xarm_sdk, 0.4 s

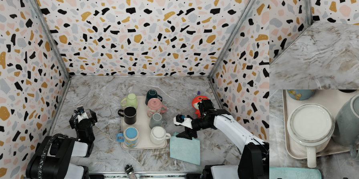R 225 -179 126, 7 70 -71, 99 -12 -1, 63. L 329 356 123, 88 43 -21, 42 -90 -9, 95. Camera -120 64 882, 64 -2 -77, -1 -100 1
right.set_servo_cartesian([225.2, -178.7, 126.3, -179.2, -44.9, 82.8])
right.set_gripper_position(564)
left.set_servo_cartesian([329.0, 355.6, 122.9, -156.5, -77.0, 1.9])
left.set_gripper_position(850)

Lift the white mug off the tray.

right.set_servo_cartesian([226.1, -171.5, 107.7, -180.1, -45.4, 83.7])
right.set_gripper_position(557)
left.set_servo_cartesian([329.0, 355.5, 122.9, -156.5, -77.0, 1.9])
